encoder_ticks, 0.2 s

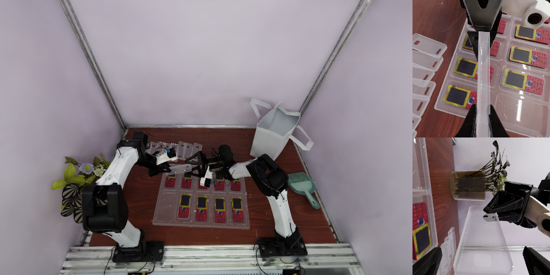R joints 35 127 67 60 -67 -90, 322 101 153, -19 98 -1, 0 1 100, 94. L joints 0 92 74 -64 39 76, 305 195 169, 10 -63 -77, -98 -17 2, 12. Camera -127 56 903, 65 -5 -76, -4 -100 3
2443,3490,2811,2733,1289,1029,94,2051,3091,2888,1314,2496,2918,12

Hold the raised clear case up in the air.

2444,3490,2812,2732,1290,1029,90,2050,3091,2888,1316,2493,2917,7
